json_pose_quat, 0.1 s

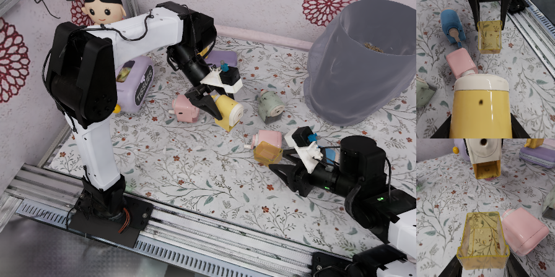R 189 -79 123, 35 81 -47, 90 -43 -7, 47. L 273 83 169, -28 -68 -68, -91 41 -3, 47. Camera -134 -5 695, 50 16 -85, 28 -96 -2
{"right": {"position": [0.189, -0.079, 0.123], "rotation": [0.298, -0.734, -0.443, -0.419], "gripper": 0.047}, "left": {"position": [0.273, 0.083, 0.169], "rotation": [0.325, 0.495, -0.773, 0.229], "gripper": 0.047}}

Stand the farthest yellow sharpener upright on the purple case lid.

{"right": {"position": [0.205, -0.036, 0.151], "rotation": [0.290, -0.721, -0.430, -0.460], "gripper": 0.033}, "left": {"position": [0.265, 0.090, 0.188], "rotation": [0.341, 0.489, -0.776, 0.205], "gripper": 0.030}}
